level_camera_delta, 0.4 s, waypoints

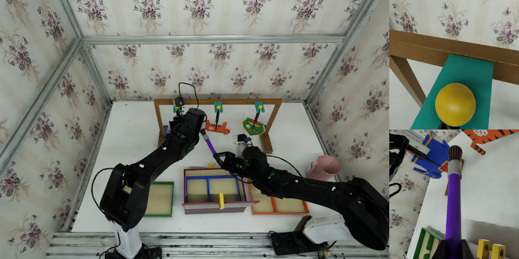R 88 733 431, -70 38 61, 60 77 21, 15. L -70 670 582, -29 39 87, 95 2 31, 12. Camera 891, 0 79 61, 100 0 0

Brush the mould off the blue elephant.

R504502474498500499485 L502499499500501500488
